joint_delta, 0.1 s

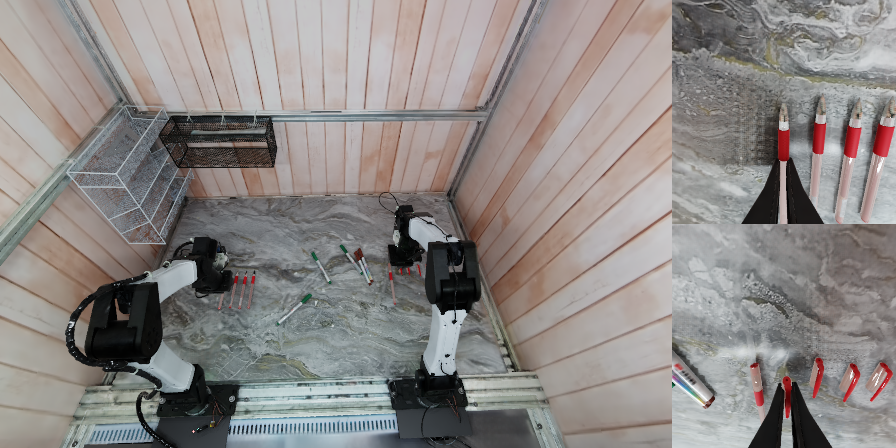R joints 2 116 85 -58 0 1, 379 -291 30, 0 0 -100, 0 -100 0, 9. L joints 1 95 52 -32 0 1, 324 308 17, 25 0 -97, 0 -100 -1, 8. Camera -122 -56 889, 63 -2 -78, -3 -100 0

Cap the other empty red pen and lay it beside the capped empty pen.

R512449548420455573491 L498441535432504500492
